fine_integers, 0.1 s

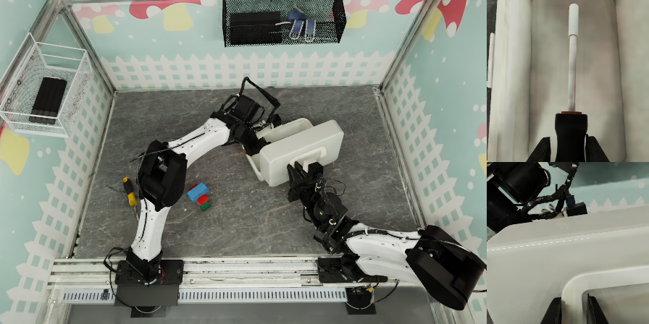R 262 -132 177, 93 37 -2, 36 -92 -13, 19. L 395 -50 91, 19 -52 -83, -92 -39 4, 26. Camera -165 4 948, 50 1 -86, -1 -100 -2
26200,-13158,17664,-20036,-2461,-19168,1859,39515,-4992,9110,22711,-14840,6525,2619

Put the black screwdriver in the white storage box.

26196,-13279,17867,-19947,-2358,-19221,0,41262,-8842,8990,22748,-14430,7508,0
